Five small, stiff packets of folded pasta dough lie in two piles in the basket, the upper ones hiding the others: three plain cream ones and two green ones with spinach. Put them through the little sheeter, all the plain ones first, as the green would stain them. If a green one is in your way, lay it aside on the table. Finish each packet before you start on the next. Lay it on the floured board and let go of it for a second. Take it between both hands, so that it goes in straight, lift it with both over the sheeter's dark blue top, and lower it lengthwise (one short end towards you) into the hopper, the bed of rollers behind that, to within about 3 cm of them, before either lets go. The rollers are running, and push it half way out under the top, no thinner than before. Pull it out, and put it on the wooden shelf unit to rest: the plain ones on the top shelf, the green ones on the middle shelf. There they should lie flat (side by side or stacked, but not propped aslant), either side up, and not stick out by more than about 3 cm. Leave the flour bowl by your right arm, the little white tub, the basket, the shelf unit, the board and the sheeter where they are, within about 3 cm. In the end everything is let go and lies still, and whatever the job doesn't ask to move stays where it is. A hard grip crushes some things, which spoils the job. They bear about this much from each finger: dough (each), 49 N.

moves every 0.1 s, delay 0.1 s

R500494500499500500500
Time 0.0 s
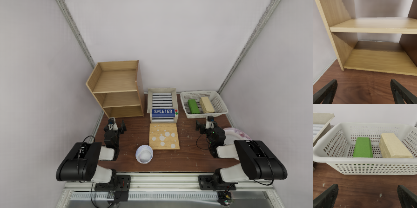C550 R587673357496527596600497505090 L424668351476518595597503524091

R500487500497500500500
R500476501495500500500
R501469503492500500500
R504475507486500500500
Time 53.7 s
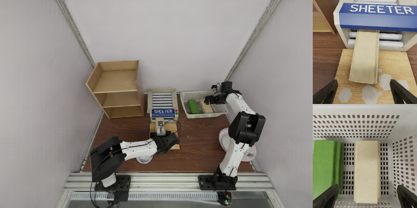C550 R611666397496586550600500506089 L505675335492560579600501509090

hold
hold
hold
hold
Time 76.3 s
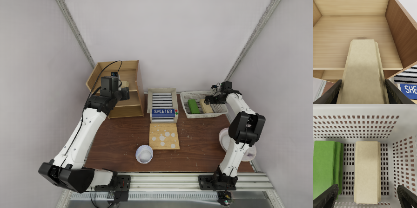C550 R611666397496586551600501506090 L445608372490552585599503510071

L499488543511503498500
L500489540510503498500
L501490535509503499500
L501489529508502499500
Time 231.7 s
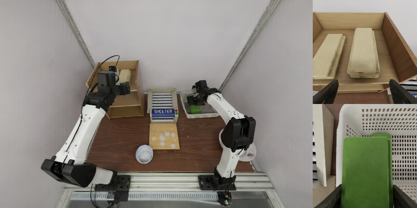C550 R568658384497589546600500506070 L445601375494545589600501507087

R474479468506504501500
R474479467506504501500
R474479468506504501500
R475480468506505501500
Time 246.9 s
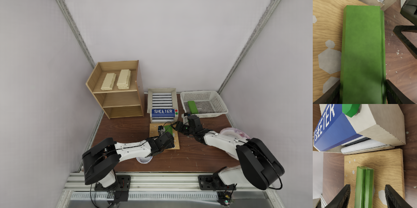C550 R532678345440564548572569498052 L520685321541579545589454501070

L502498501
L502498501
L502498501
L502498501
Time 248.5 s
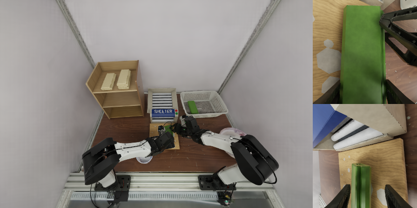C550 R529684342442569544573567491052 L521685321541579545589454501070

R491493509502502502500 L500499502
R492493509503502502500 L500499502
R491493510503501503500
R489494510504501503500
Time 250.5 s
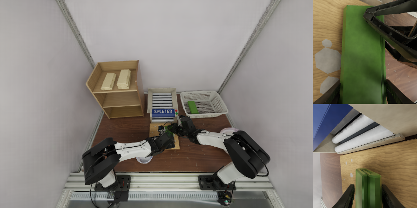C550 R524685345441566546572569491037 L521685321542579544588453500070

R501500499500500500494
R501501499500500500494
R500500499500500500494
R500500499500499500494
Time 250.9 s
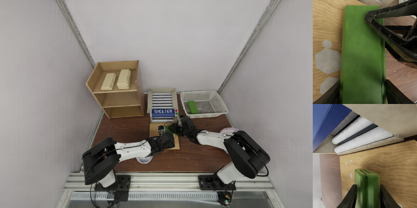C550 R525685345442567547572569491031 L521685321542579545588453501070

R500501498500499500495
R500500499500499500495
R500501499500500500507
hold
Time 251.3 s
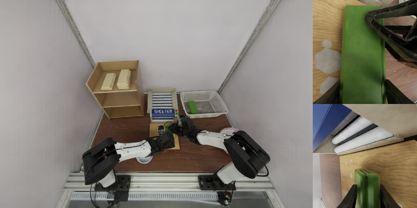C550 R525685345442567547572569491031 L521685321542579545588453501070

hold
hold
hold
hold
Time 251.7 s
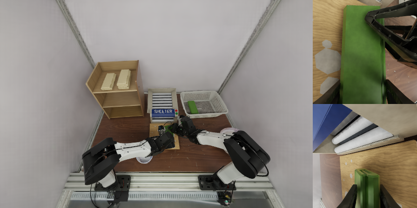C550 R525685345442566547572569491031 L521685321542579545588453501070

R501495500 L499496499
R501490500501500501500 L499491499501500502500
R501481500502500503500 L499482499502500503500
R501471500502501504500 L498473500503500504500
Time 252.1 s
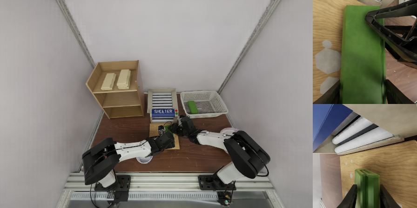C550 R525684345441566548571570492031 L521684321541579545588453501070

R501460499503501505500 L498463499504500506500
R501454499502500507500 L497457499504501508500
R500447499503500508500 L496451499505501510500
R498443500502500509500 L494447500506501511500
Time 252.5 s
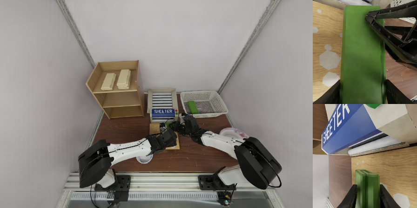C550 R526671346438559552567574495031 L522672322537579548591457500070

R496447503502499508500 L492451504506501511500
R495453507501499508500 L490456508506502511500
R493464516500499507500 L488467516505503510500
R492473523500499507500 L487475523504503509500
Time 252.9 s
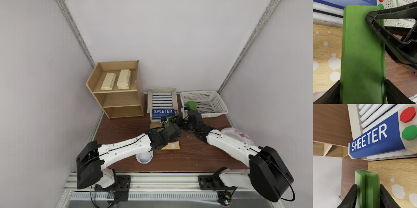C550 R524655349434550556561580500030 L521657325531579553593465499070

R489483531500499506500 L488485531504504508500
R489492537499499505500 L489494536503504508500
R490499540499500503500 L490501540502504507500
R491501542499500503500 L491502541502505506500
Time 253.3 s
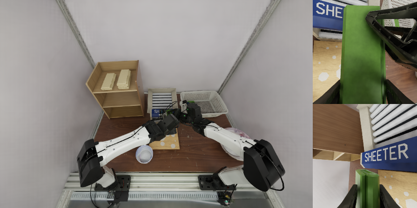C550 R521650358430545556556583503030 L518652334527579555595469498070

R491499542500500503500 L491502541503505506500
R491498543501500503500 L492501542503505506500
R492498544502500503500 L493501543504505506500
R492498544502500503500 L493501543504505505500
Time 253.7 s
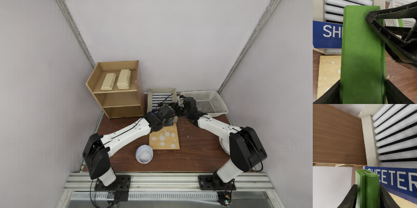C550 R517650373429541556552585504030 L513653349524579557596473497070

R492498544502500503500 L493501543503505505500
R492498544502500503500 L493501543503505505500
R492497544502501503500 L493500543503505505500
R491498543502500503500 L492501542503505504500
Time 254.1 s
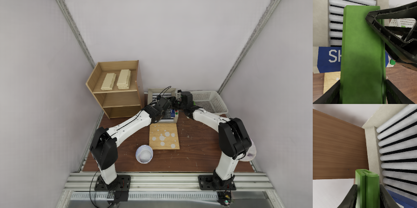C550 R514649387427537558549587506030 L510653363521578559597476496070

R491500543502500503500 L492502541503505504500
R491501543501500503500 L493504541502504504500
R492503543501500504500 L494505542502504505500
R493504543501500504500 L495506542502505505500
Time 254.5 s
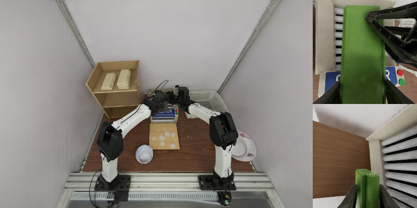C550 R510649402426532560546588510030 L507653378519576562598480495070

R493506542501500504500 L494509540502505505500
R492508541501499504500 L494510539502504505500
R492512537500499504500 L495514535501504504500
R494515534500499504500 L497517531501504504500
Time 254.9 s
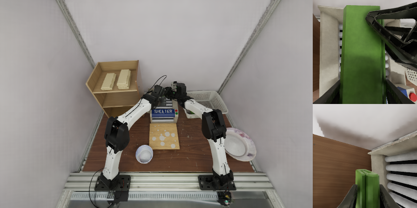C550 R507649415425525561541590514030 L503654392515575565599485494070

R496524524499500503500 L499526521500505503500
R499530516 L501531514500505503500
R502524510 L504525508500505502500
R502522507 L505524505500504501500
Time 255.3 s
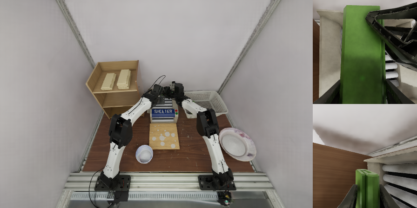C550 R506656420424524561539591513030 L501661397513575564599488494070

R503521505 L506523503501504500500
R503522504 L505524502501504500500
R502522503 L505523501500504500500
R501519502 L504520500500503500500
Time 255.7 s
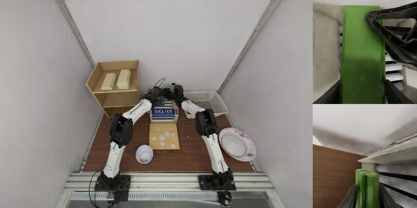C550 R506660421424524561539591513030 L502665397514575565599488493070

R501517502 L505518500500503500500
R502518502 L504519500499503500500
R502517502 L504517500499503500500
R502517502 L504518500499503500500
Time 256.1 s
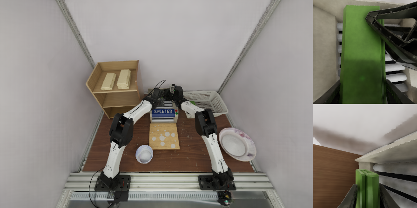C550 R506662421424523561538591513030 L502667397514574565599488493070

R502520502 L504521499499503500500
R502520502 L504520499499503500500
R502517502 L504517500499503500500
R502514502 L504514500499503501500
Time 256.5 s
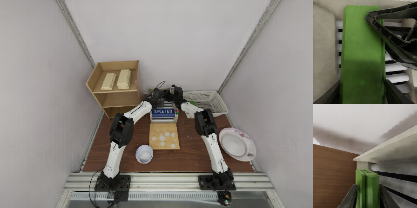C550 R506664421424523561538591514030 L502669397514574566599488493070

R502513502 L504513499499503501500
R502512502 L504513499499503500500
R502512502 L503513500499503500500
R502511501 L503511499499503500500
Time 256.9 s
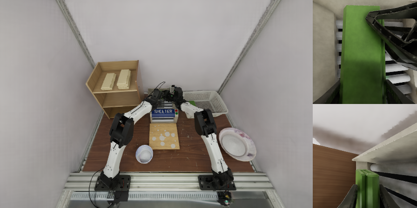C550 R506666421424523561538591514030 L501671398514574566599488493070

R502507501 L504507499
R501502500 L503503499
L502500499
hold
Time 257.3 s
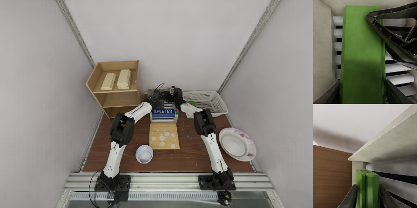C550 R506668422424523561539591513030 L502673398515575565599488492070

hold
hold
hold
hold
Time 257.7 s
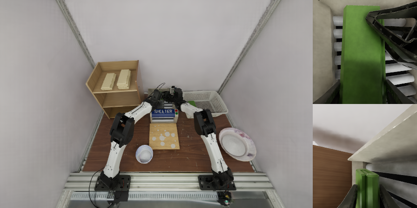C550 R506668422424523561539591513030 L502673398515575565599488491070

hold
hold
hold
hold
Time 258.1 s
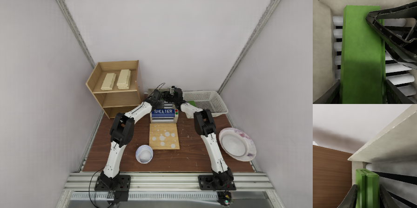C550 R506668422424523561539591513030 L502673398515575565599488491070

hold
hold
hold
hold
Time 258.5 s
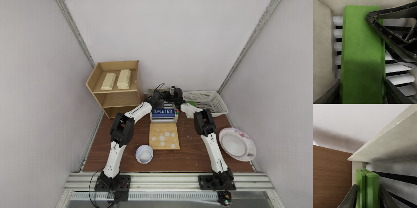C550 R506668422424524561539591513030 L502673398515575565599488491070

hold
hold
hold
hold
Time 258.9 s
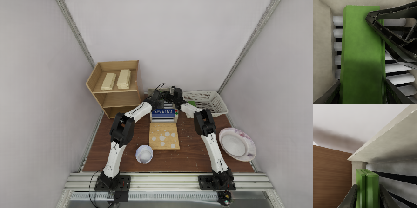C550 R506668421424524561539591513030 L502673398515575565599488491070

hold
hold
hold
hold
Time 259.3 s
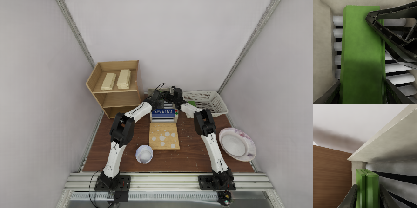C550 R506668421424524561539591512030 L502673398515575565599488491070

hold
hold
hold
hold
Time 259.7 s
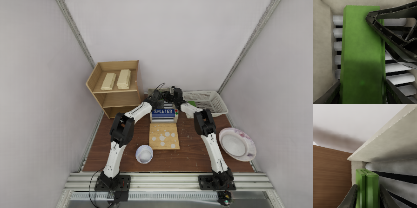C550 R506668421424524561539591512030 L502673398515575565599488491070

hold
R500498500
hold
hold
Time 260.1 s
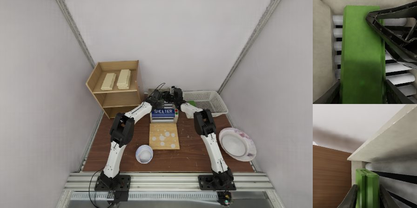C550 R506668421424524561539591512030 L501673398515575565599488491070

hold
hold
hold
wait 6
R501499500500499500514
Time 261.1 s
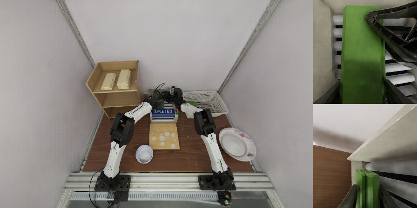C550 R506668421424524561539591512030 L501673398515575565599488491070

R501499501500500500509
R504496501
R507492502 L494498505500495498500
R515489502500501503500 L492498505500495498516
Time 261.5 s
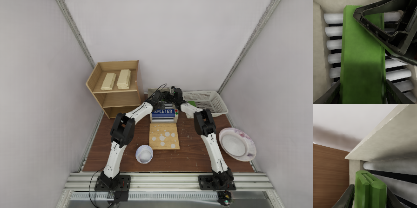C550 R507670421424526560541590513039 L504673396517575564599490486070

R522483503500500503500 L494498504500495498516
R526475502500500501500 L495499503500496498511
R529467503501501499500 L494501502499497499500
R531458501501502495500 L494498500498497500506
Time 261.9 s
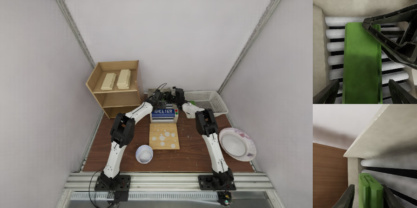C550 R511669420424529558543590511039 L504672397517574565598487488085

R532451500501502492500 L495493499499498501506
R531451495501500488500 L496484496
R531456491499499485500 L496480493498500502500
R535473488497499482500 L497473488497500502500
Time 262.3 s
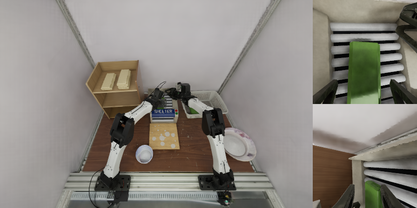C550 R521658419428536559551585511039 L504668398517573566599486490090

R541489486495500479500 L497468484498500503500
R545501484493501478500 L497475474498499504500
R546506483493501477500 L498484467498498505500
R546505482494500477500 L499498457498497505500
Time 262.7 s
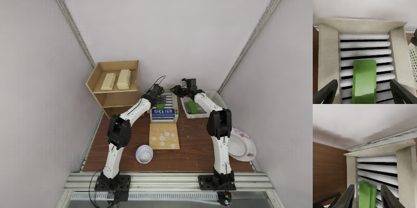C550 R534654414438554556570571509039 L502653395516570570599486491090

R546500482495500477500 L500511451498497506500
R546496483496500478540 L499518450499496507500
R547494484497500478540 L499515454502495506500
R547495483497500478533 L498510457504494505500
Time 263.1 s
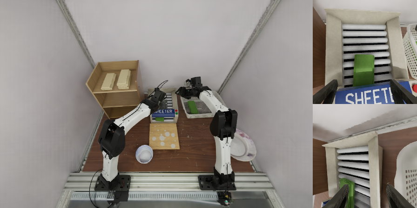C550 R548656409451570552584553507078 L503654379511571570599491493090

R548496483497501477512 L498507458505493504500
R547499483496501477506 L497507459505493504500
R547500484497501477500 L497510458505493505500
R546505486497501479500 L496517458505493506500
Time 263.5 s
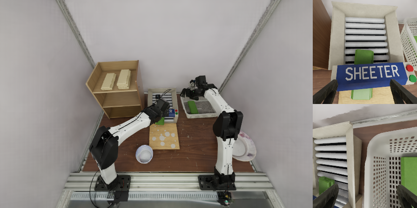C550 R561658403468582547594533507089 L504653365507567574600493497090

R545510486498502480500 L496522459504492506500
R542519487497502481500 L496528462504492506500
R539526488497502482500 L495532464504492506500
R533525494499502486500 L494536468504492506500
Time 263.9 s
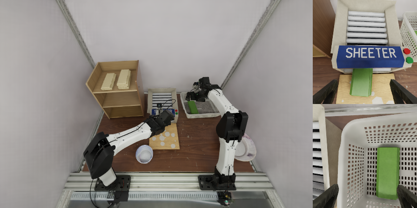C550 R573664397484589543599514508089 L506658352502563578600496501090

R527521498501502489500 L494536473504493505500
R521510504503503492500 L494530481504494505500
R515502508505503495500 L494528485503495505500
R511498509505503497500 L494527487502496505500
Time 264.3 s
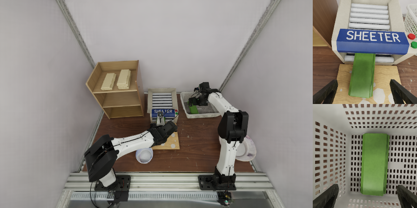C550 R580672394493592539599504510089 L506664345498559581600495505090

R510498507504504498500 L494530487500496506500
R509499506504504498500 L493532488499497507500
R508498505503504499500 L492531490498497508500
R506496505503504500500 L491532490498498509500
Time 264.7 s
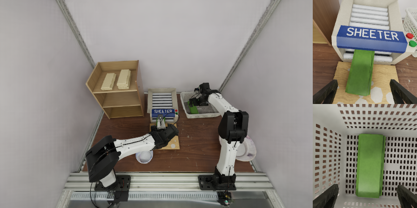C550 R581673394495592540599501510089 L507666343498557582599493508090

R505494507503505501500 L491532490498498510500
R505494507503505501500 L492532489498499510500
R504494506503505501500 L492532488497499510500
R504494506503505501500 L491530489497499509500
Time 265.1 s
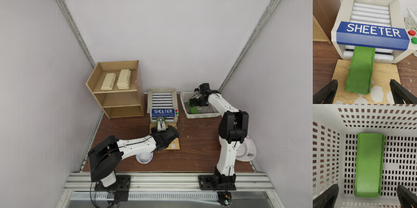C550 R582673394496591540599500510089 L508668341497556583599493509090

R503494506503504501500 L490528491497499509500
R502495505503504501500 L489526492497499510500
R501495504502503501500 L489525493497500510500
R500496502 L490525493497500510500
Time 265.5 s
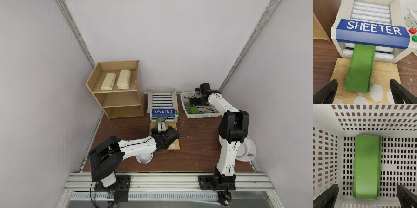C550 R582673396497591542600500507089 L508669341496555583599492510090

R500497501 L490525493496500510500
R500497501 L491522494497500509500
R500498501 L493513496498500506500
L495505497499500504500
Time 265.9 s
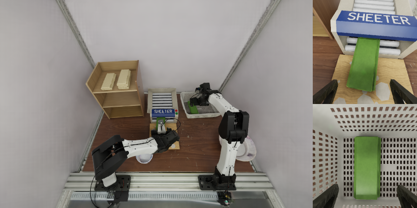C550 R582672396497590542600501506089 L506675339492557582600499510090

L498501499
hold
hold
hold
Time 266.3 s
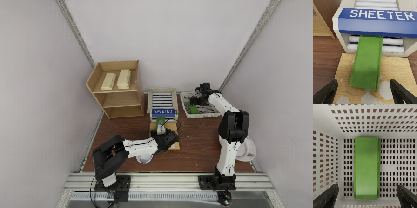C550 R582672396497590543600501506089 L505675339491557582599501510090

hold
hold
hold
L501499501
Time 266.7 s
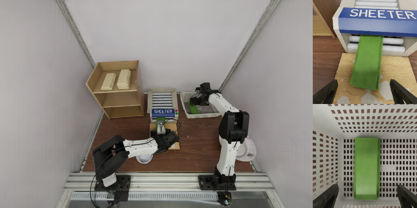C550 R583672396497590543600501506089 L505675339491557582599502510090

L501499501
L501499501
L501498501
L501498501
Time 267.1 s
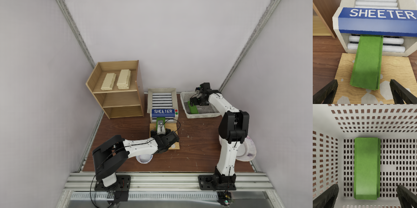C550 R583672396497590543600501506089 L505675339491557582599502510090

L501499501
L501499501
L501499500
hold
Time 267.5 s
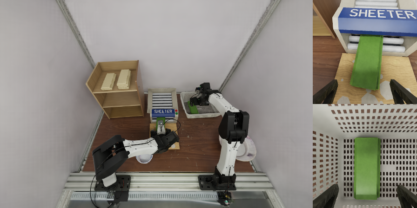C550 R583672396497590543600501506089 L505675339491557582599502510090

hold
hold
hold
hold
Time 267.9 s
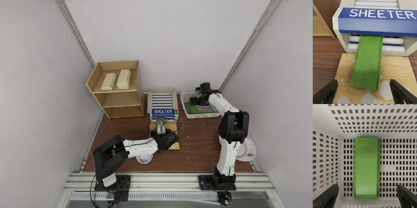C550 R583672396497590543600501506089 L505675339491557582599502510090

hold
hold
hold
hold
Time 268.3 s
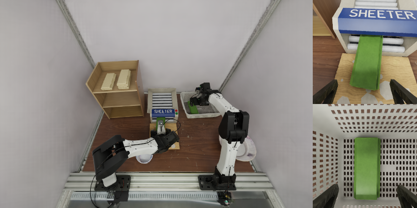C550 R583672396497590543600501506089 L505675339491557582599502510090

hold
hold
hold
L501502502502501500500
